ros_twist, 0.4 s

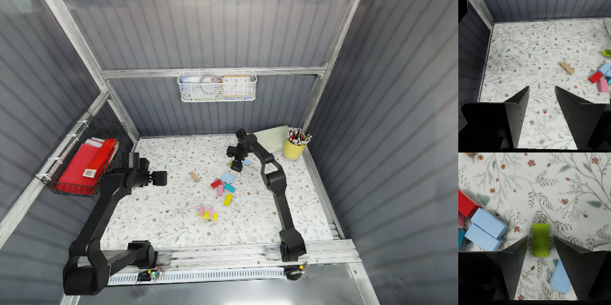R 488 -98 30, 10 36 -93, 96 -26 0, 45. L 297 293 210, 57 -2 -82, -4 -100 0, 44. Camera -129 -53 892, 63 -1 -78, -4 -100 -2

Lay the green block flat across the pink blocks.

right_twist: {linear: {x: 0.000, y: 0.001, z: -0.026}, angular: {x: 0.00, y: 0.00, z: 0.00}}
right_gripper: {position: 0.045}
left_twist: {linear: {x: 0.000, y: 0.000, z: 0.000}, angular: {x: 0.00, y: 0.00, z: 0.00}}
left_gripper: {position: 0.045}
